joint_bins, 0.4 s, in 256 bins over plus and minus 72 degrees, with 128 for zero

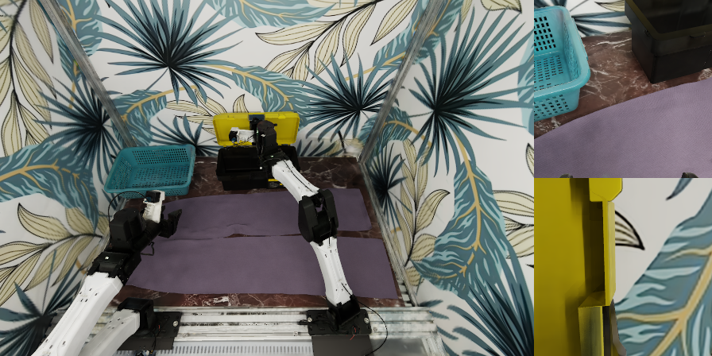R joints 26 135 125 10 12 -90, 646 -33 311, 97 23 -2, 2 0 100, 4. L joints -6 44 32 -12 8 4, 297 244 211, 88 -25 -42, -27 -96 0, 58. Camera -120 -61 891, 63 -2 -77, -1 -100 1

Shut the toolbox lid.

129 122 118 132 129 127 0 128 128 128 128 128 128 159
